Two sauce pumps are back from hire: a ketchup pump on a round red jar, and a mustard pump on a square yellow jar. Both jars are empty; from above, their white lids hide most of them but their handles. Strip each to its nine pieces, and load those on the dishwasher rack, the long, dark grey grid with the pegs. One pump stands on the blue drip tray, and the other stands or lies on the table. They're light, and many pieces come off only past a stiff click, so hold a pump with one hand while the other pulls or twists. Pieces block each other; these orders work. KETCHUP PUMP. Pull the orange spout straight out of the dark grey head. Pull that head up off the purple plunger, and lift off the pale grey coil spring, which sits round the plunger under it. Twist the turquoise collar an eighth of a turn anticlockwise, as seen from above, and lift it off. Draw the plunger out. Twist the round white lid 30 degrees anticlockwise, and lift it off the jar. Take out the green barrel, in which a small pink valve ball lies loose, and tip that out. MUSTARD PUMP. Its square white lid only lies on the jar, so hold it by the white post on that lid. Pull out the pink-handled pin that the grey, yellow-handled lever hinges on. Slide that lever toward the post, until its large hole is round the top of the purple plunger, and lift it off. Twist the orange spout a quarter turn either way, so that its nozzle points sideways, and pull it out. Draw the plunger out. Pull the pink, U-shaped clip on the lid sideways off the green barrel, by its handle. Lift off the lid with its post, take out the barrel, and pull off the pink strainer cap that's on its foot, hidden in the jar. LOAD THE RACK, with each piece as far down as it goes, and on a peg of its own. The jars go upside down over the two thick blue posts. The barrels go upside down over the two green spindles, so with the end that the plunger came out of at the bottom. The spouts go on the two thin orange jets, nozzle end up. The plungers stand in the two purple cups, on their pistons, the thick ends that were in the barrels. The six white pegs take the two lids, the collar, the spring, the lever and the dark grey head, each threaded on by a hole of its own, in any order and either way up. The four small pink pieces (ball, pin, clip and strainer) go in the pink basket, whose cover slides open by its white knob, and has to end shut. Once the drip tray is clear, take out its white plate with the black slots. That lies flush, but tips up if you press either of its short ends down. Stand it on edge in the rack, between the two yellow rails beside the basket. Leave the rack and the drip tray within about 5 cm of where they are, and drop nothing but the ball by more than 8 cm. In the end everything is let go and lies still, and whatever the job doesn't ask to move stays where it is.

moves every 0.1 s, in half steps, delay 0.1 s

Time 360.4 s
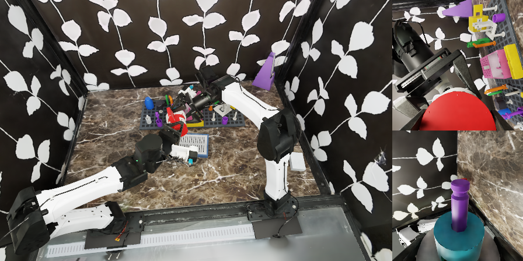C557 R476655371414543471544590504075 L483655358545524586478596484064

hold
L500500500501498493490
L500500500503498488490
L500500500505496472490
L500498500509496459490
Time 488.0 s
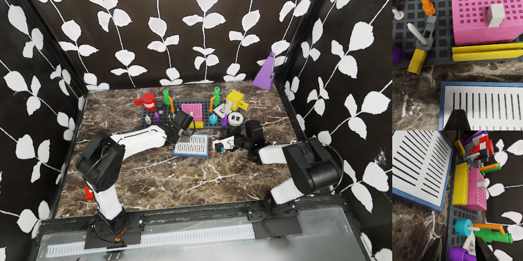C557 R522695378430541558491414551036 L478700380503583556600500494000

R466502477554480483500 L487528464484504503500
R468506481552480484500 L491520478488502503500
R477494492547486488500 L494512492493502503500
R480482500547490493500 L496510495
R481478502543492494500 L495508498
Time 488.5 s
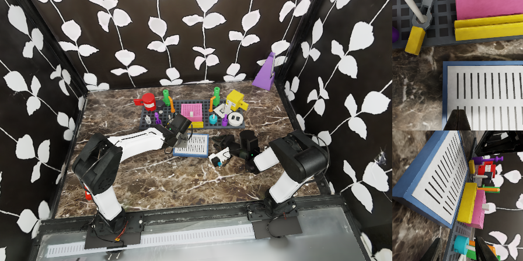C557 R516701371425537555476407530036 L477702374504587550600499493000

R482484499537492495500 L495508498
R487486499533494495500 L496508500
R489486500529496496500 L496506502
R494486502523498497500 L498506501
R494486502523498497500 L499504503
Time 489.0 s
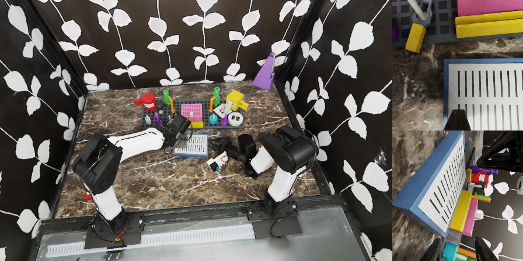C557 R513702369422532554472405515036 L476703374504587549600500493000

R494488501523498497500 L501504502
R490496498520496496500 L501504502
R493496499516498497500 L501504502
R498488505515502500500 L501504502
R501486506512504502500
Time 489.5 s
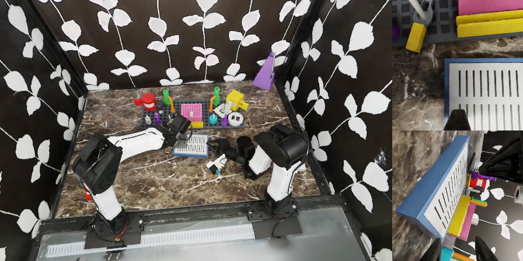C557 R511703368421530553469405506036 L476703374503587549600500493000

R502486506509504501500
R502490506509504501500
R502490506506504499500
R502492504506504499500
R502494504
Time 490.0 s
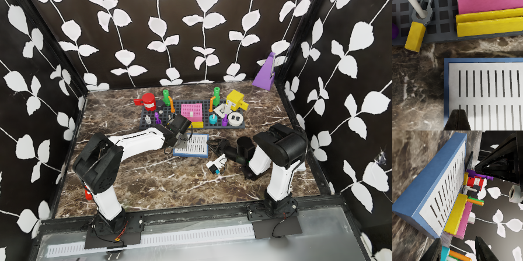C557 R511701368421527555469405503036 L476704374503588548600500493000

R501494502
R501496502
R500496500
hold
hold
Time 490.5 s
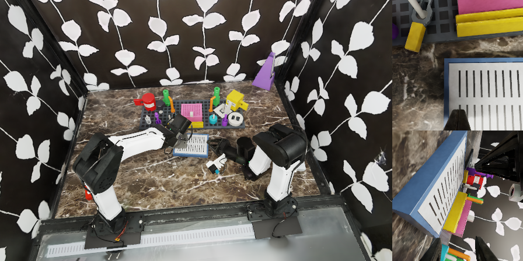C557 R511701369422527556469405502036 L476704374503588548600500493000

L501504502
L499510503
L500512504
L499516503
L500520500502498499500
L500524500
L497528497
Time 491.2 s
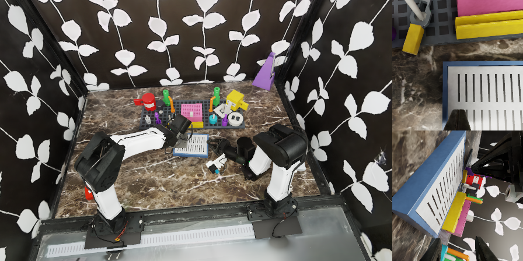C557 R511701369422527556469405502036 L477705375504587549600500493000

L494532496
L493526494
L493526494
L493526494
L493530494
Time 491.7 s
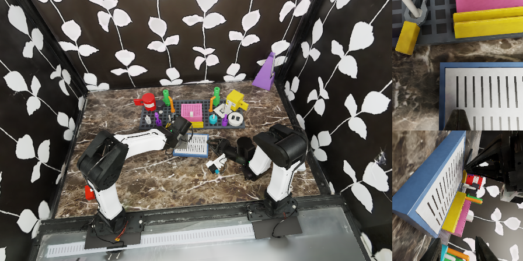C557 R511701369422527556469405501036 L477708376504587550600500493000

L492528492
L492528492
L492528492
L493530494
L492532492
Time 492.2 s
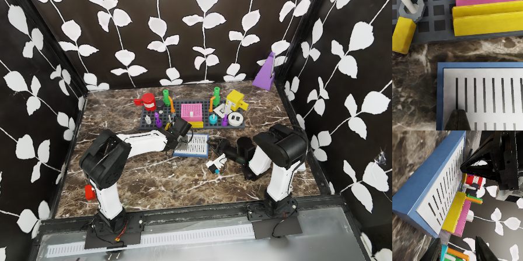C557 R511701369422527556469405501036 L477710376504586550600499493000

L491534489
L489530485494498502500
L489526485494498502500
L489524485494498502500
L488524483494498502500
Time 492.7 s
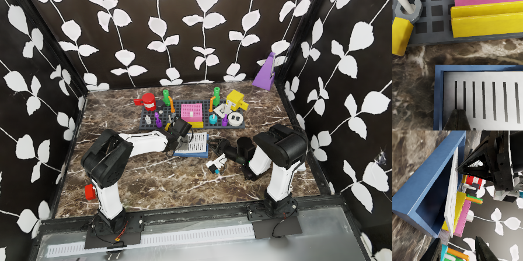C557 R511701369422527556469405502036 L477712377505586551600498493000

L488524483494498502500
L489522485493498505500
L500500500500500500500
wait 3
R492504506
R485506511
R476508519
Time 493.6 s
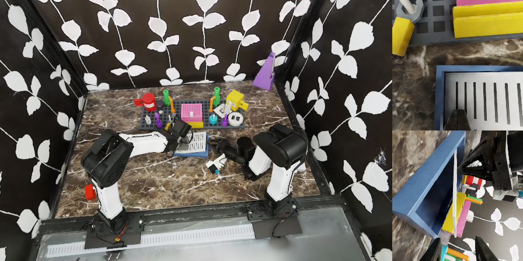C557 R511701368422527556469405501036 L477712377505585552600499494000

R472512527
R476516530
R483516527
R486516523
R488514523497504499500
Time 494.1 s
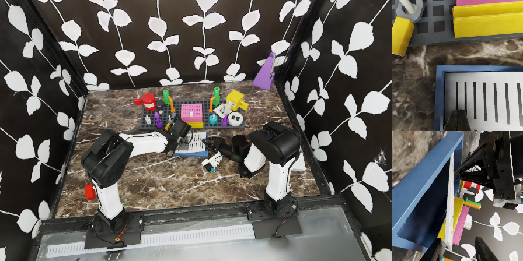C557 R506701371420526554469405500036 L477712377505585552600499494000

R487516521
R489516520
R490514517
R492514517
R496512515
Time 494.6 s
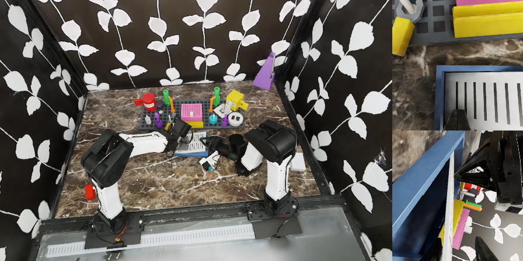C557 R503702373420526554469405499036 L477712377505585552600499494000

R497512514496504500500
R499512513
R499510513
R501510513497506499500
R500512511497506499500
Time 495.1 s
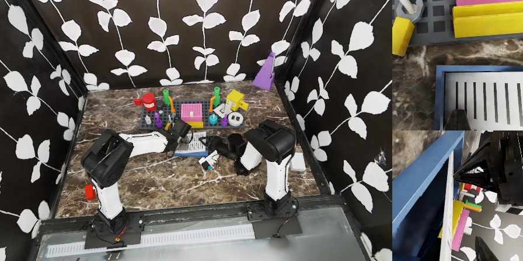C557 R503702373420526554469405499036 L477712377505585552600499494000

R502510510
R501506506
hold
hold
hold
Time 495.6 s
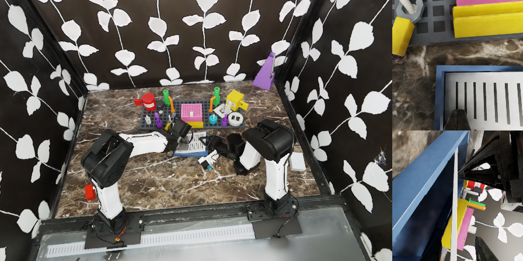C557 R503704375421527556468405501036 L477712377505585552600499494000

hold
R498496501501498502465
R498496501501498502465
R500496500501498502486
R498492501
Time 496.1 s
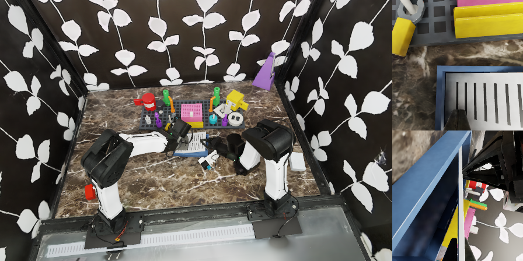C557 R503705375422528556468405502003 L477712377504585552600499494000

R498492501
R497492499
R497492499
R497492499
R497492499
R497492497
R495492498
R495494498
R497492499
R498494501
R498494501
R497494499
R497494499
R498494501
R498494501
R497494499
R497494499
R498494501
R498494501
R498494501
R498494501
R498494501
R498494501
R498494501
R498494501
R498494501
R498494501
R498494501 L499490494
R498494501 L499482487
R498486501 L487460475
R498476501 L472440466
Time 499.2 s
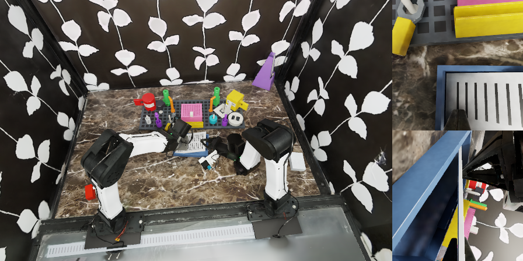C557 R503705375421528555468405502003 L477712377504585552600499494000

R500462500 L449432468
R502458499 L432430479
R504468500493504494499 L427442488
R510488502490508491499 L419458489
R513510505486510487499 L421462488
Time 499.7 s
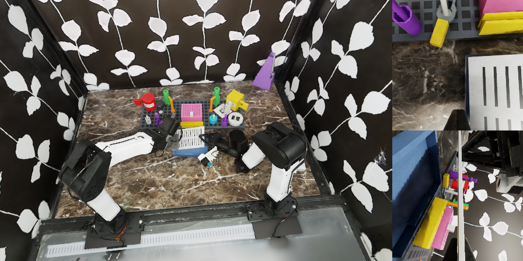C557 R501691374417517553475403493003 L466703372504586550600498496000

R517538504479512483499 L428454494505506502500
R519552505479512481498 L443448499509506501500
R518552505479512481499 L455452502511508500500
R518548512475514482499 L474466500509508501500
R518544516470514485499 L487476501509506501500
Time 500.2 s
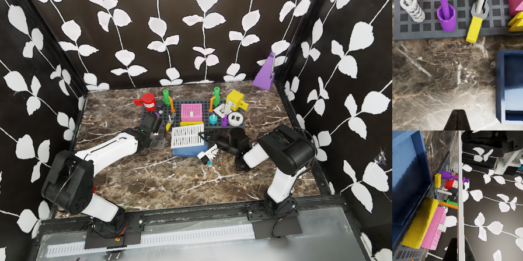C557 R500688374417517552476403493003 L453698370503587549600499497000

R519538524458516488499 L500478504508506499500
R522538532445518489499 L501478506510504498500
R526542535434518489499 L501476508510502498500
R530548535427520488499 L499474509511502500500
R532558528422518486499 L499476509511500500500
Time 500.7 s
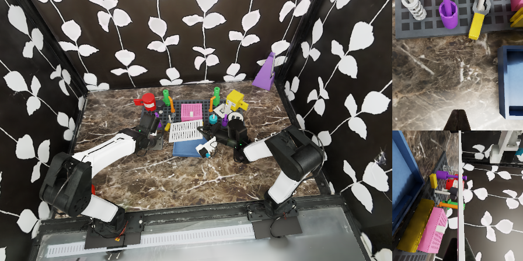C557 R499683379416522550480402508003 L452698369504588548600499494000

R531562521420518486499 L499482509508500499500
R531560517418516487499 L499490507506500499500
R530556515418516487499 L499496507
R532554513418516487499 L498498505
R530558509416516488499 L498498505
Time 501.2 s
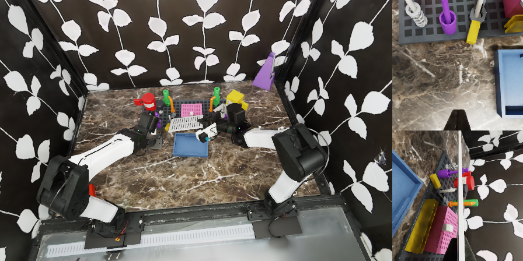C557 R500680387417534544484410539003 L452695369505586551600498493000

R531568506414514487499 L497498503
R532576504411514486499
R533572501411514486499
R532566497411514486499
R531560495412512488499
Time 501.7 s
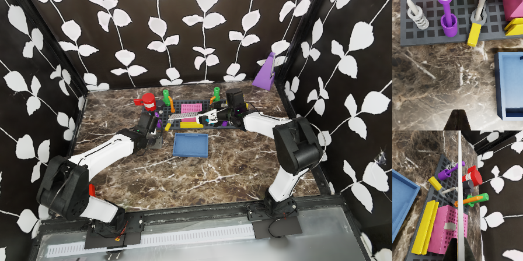C557 R500678394417544534489427567003 L452695370505585552600498494000

R530560494412512488499
R532560488410512489499
R530558485410510489499
R530554483410510489499
R529550481411510490499
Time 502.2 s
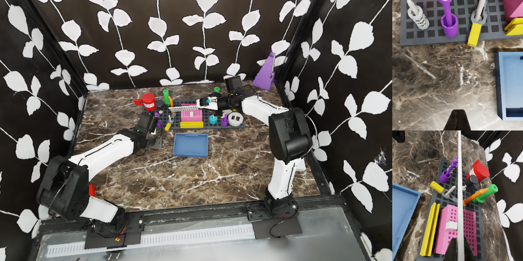C557 R501676402416550521494452588003 L452695370505585552600498494000

R531552476413510490499
R529556472414508491499
R528564464428506490498
R527570456440504487499
R525570452451504486498
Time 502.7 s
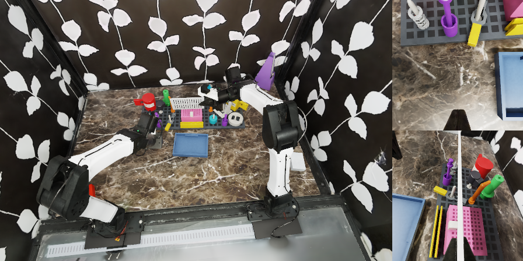C557 R501677407415551510498479598003 L452695370505585552600498494000

R523566457457502486498
R524560459461502486498
R525564461464502487498
R525564461466502486498
R525562461466502486498
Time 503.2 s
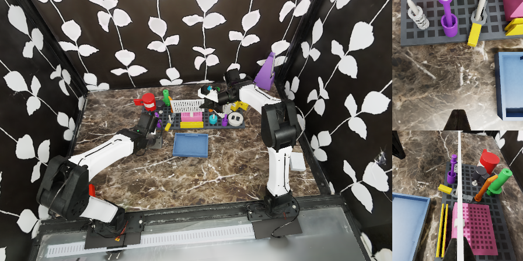C557 R502680406415552507498484599003 L452695370505585552600498494000

R525562461466502486498
R525562461466502486498
R525558461468502486498
R525558461468502486498
R525558461468502486498
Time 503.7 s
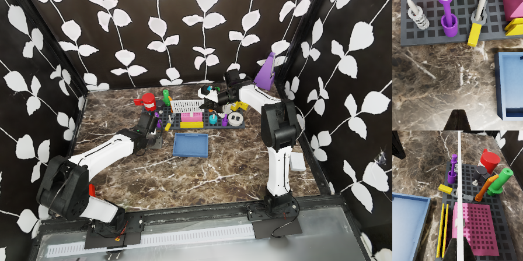C557 R502681406415552506498485599003 L452695370505585552600498494000

R523554462468502487498
R520542465473502488498
R515526470478500490498
R511514476483500492498
R507510482488500492498
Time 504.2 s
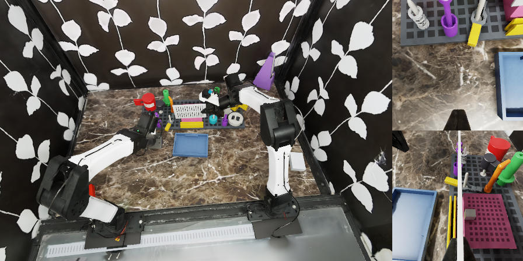C557 R504686403416555502499495600003 L452695370505585552600498494000

R505506487493500494498
R503504492
hold
hold
R498496501
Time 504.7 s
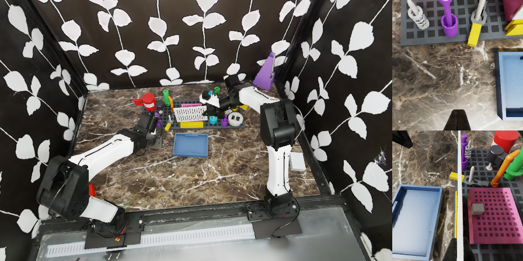C557 R505688401418558499499500600003 L452695370505585552600498494000

R498496501
R498496501
R498496501
R498496501
R498496501
R499496503
R499496503
R499496503
R498496501
R499496503
hold
R501498502
R499500503
R499504503
R501506502501500502498
R501508502
R501510502
R502512499
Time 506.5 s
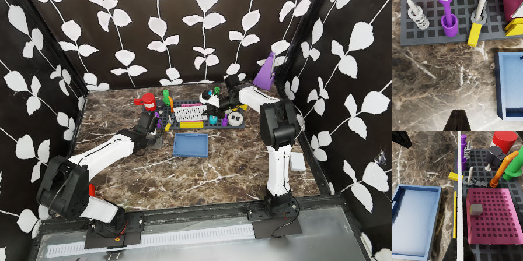C557 R505688401418557500499498600003 L452695370505585552600498494000

R502512499
R502512499
R503512497
R503512497
R503512497
R501512497
R501510497
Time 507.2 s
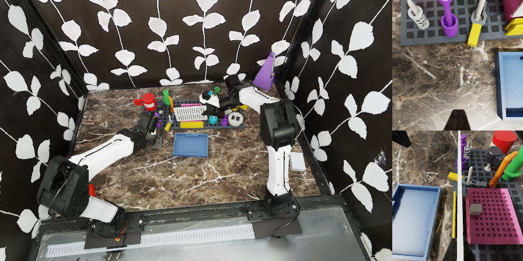C557 R505688402418557500499498600003 L452695370505585552600498494000

R499506498
hold
hold
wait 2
R500502500
hold
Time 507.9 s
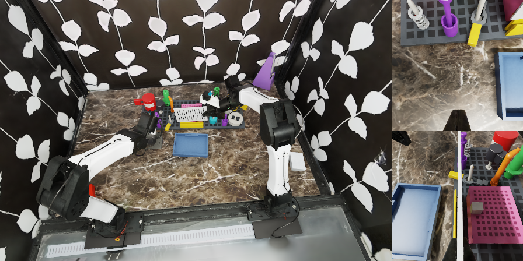C557 R505689401418557500499499600003 L452695370505585552600498494000

R500508500
R500512500
R500516500
R501518502
R501512502
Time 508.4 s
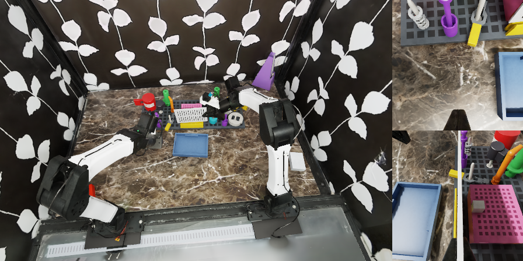C557 R505691401418557499499500600003 L452695370505585552600498494000

R501512502
R501514502501502502498
R501516502
R499518503
R497516503
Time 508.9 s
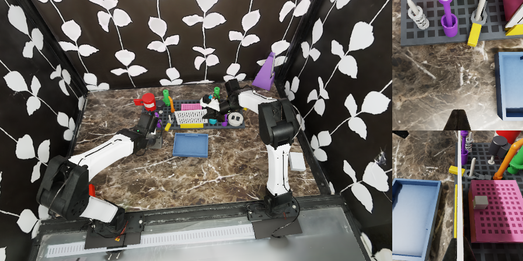C557 R505695401418557499499500600003 L452695370505585552600498494000

R499512503
R498514501
R499514503
R499514503
R498510501
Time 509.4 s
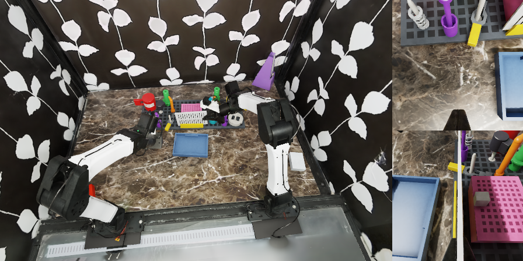C557 R505697401418557500499499600003 L452695370505585552600498494000

R498504501
hold
hold
hold
hold
R498500501500500500514 L501500502500500500540
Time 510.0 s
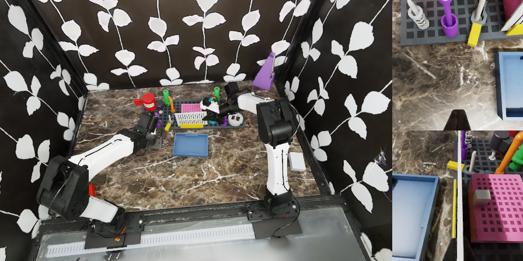C557 R505698401418557500499499600003 L452695370505585552600498494000

R500500500500500500512 L500500500500500500540
R500502500500500500509 L500500500500500500535
R502504499 L500500500500500500511
R502506499 L500500500500500500506
R502506499
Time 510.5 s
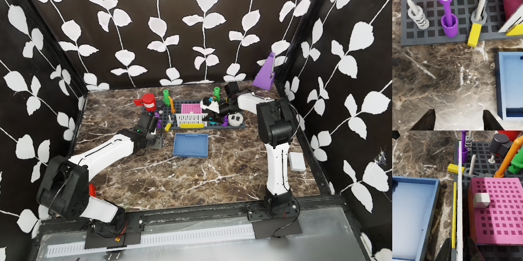C557 R505698402417555500499498600015 L452695370505585552600498494050

R503506501
R503506501
R502506499
R502506499
R511496500
R517486499
R532464499
R546440500
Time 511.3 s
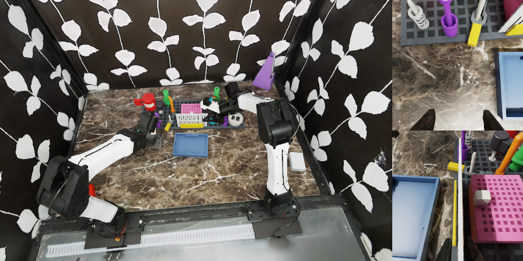C557 R506698401417556499499500600015 L452695370505585552600498494050

R551416502
R546402500507498501500
R533406495510496502500
R524414490508494503516
R519426488506494504516
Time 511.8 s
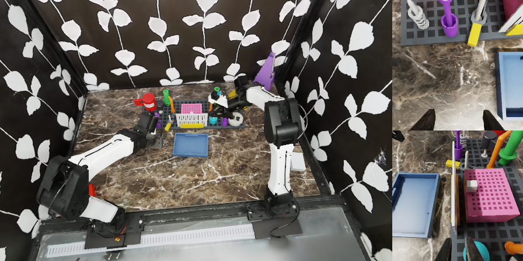C557 R515690403419558501502502600018 L452695370505585552600498494050

R515430489506494504509
R513432490507494506500
R509434492507494506500
R508436492509496507500
R508438492509496507500
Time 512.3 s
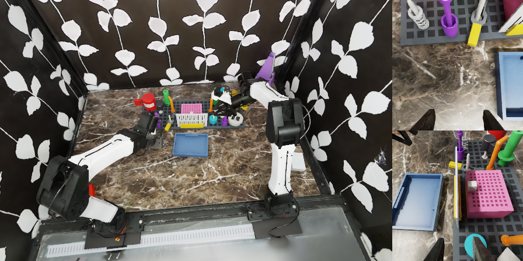C557 R518686402419559499501503600030 L452695370505585552600498494050

R508438492509496507500
R507436495509496507500
R505438496509496507500
R502444495509496507500
R499450494509496507500
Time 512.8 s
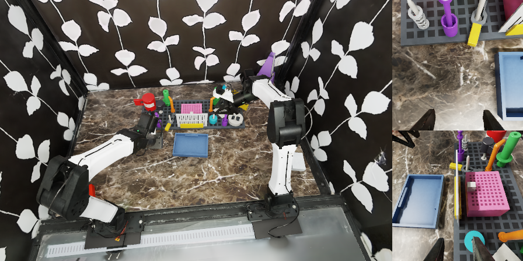C557 R520682402419559499501503600030 L452695370505585552600498494050

R498454494509496507500
R498452496510496509500
R498456496509498507500
R499470498507498506500
R499490498
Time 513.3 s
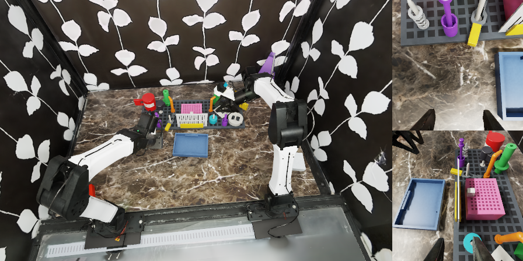C557 R520677401418557500500500600030 L452695370505585552600498494050

hold
R500510500
R501510502
R501510502
R501510502
R500510500
R501508502
R501508502
R501508502
R500508500
R500508500
R500508500
R500506500
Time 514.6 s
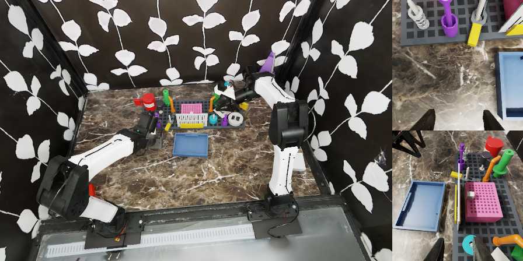C557 R520675401417556500499499600030 L452695370505585552600498494050

R500504500
hold
hold
hold
hold
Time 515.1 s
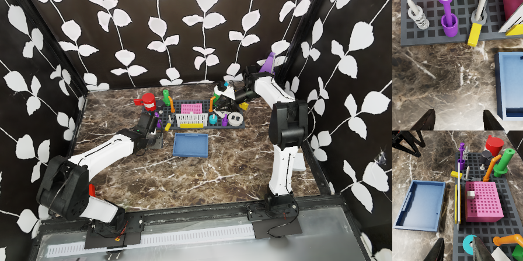C557 R520676401417556500499499600030 L452695370505585552600498494050

hold
hold
hold
hold
hold
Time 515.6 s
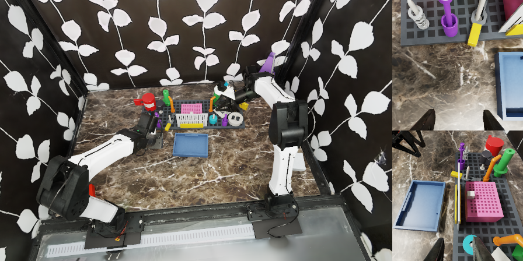C557 R520676401417556500499499600030 L452695370505585552600498494050

hold
hold
hold
hold
hold
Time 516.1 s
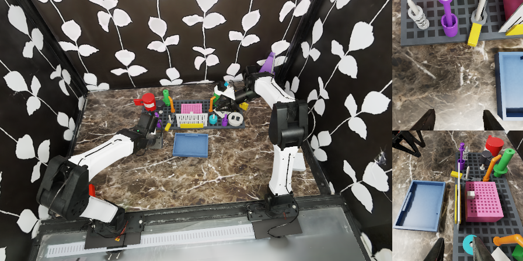C557 R520676401417556500499499600030 L452695370505585552600498494050

done
